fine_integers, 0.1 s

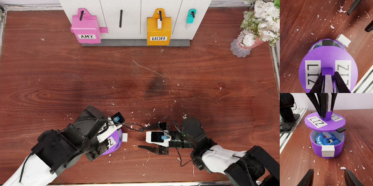R 198 -13 65, 7 96 -28, 100 -7 -1, 50. L 201 116 122, 15 -25 -95, -83 -55 1, 17. Camera 159 2 859, 24 -1 -97, -2 -100 1
19797,-1331,6532,-14784,-13588,-11014,4976,20102,11560,12182,26102,-14007,3865,1737

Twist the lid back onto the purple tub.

19773,-1347,6508,-14789,-13583,-11007,5016,20553,10787,11933,25945,-13927,4216,46
